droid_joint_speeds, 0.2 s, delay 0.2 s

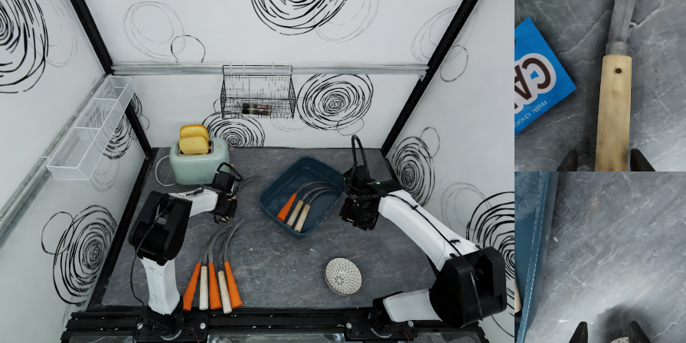R joints 14 81 64 -61 10 43, 276 -262 148, 24 -13 -96, -50 -87 -1, 31. L joints -20 110 63 -19 -5 -7, 398 174 21, 40 -7 -91, -21 -98 -2, 38. Camera -132 68 872, 65 -2 -76, -1 -100 1

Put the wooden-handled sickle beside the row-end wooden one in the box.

[0.00, 0.00, 0.00, 0.00, 0.00, 0.00, 0.65, -0.01, 0.02, -0.08, 0.12, -0.01, -0.01, 0.56]
